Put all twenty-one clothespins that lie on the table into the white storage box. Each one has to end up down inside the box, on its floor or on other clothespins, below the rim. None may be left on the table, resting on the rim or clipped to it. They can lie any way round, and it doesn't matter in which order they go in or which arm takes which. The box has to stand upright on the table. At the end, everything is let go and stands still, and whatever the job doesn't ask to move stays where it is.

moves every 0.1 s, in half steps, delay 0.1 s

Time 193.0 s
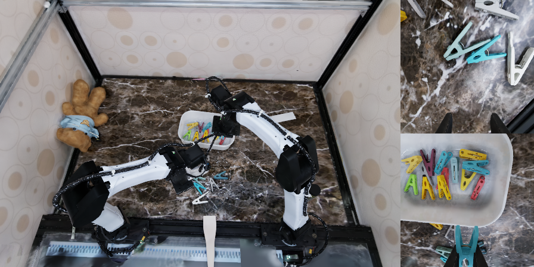C560 R519708375491598518599511492017 L487727319504600503541501409039

R452602588515480500490 L568512454495498506500
R469616549507482496490 L561506469497498503500
R489594518503488495490 L544500487
R500572506498490494490 L532498494500498500500
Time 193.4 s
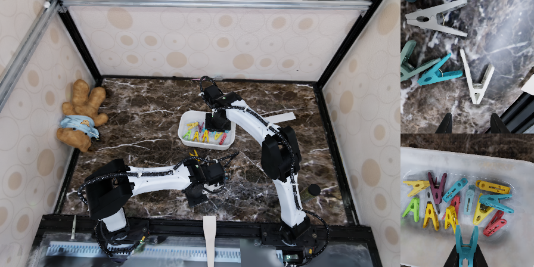C560 R515722381491598519600509498017 L496731312499600500539500408039

R497544511501494496490 L517492501
R493530519504494499490 L511488503
R493526517 L507486504
R495524516 L506486505
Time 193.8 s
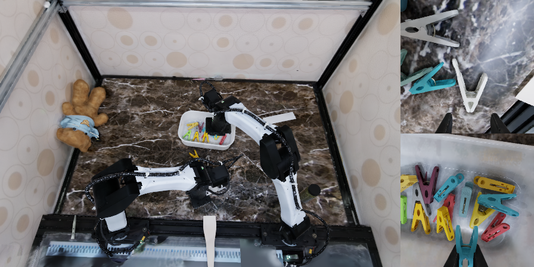C560 R516726381492598517600508500016 L498732312499600499540500408039

R496526514 L506486505
R496526514 L506486505
R497524511 L506486505
R499516509 L501490504
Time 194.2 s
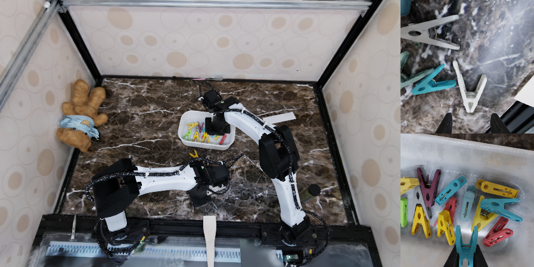C560 R515728382492598518600508502016 L499731312500600499540500408039

R500506506 L496492501
R501498504 L494496500
R501496504 L496496501
L498496501
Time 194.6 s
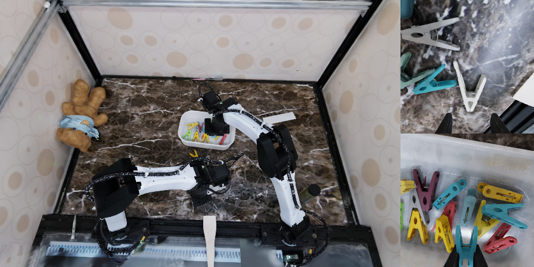C560 R515730382492598518600508503016 L499731312499600499540500408039

L501496502
L501496502
L501496502
L502496501
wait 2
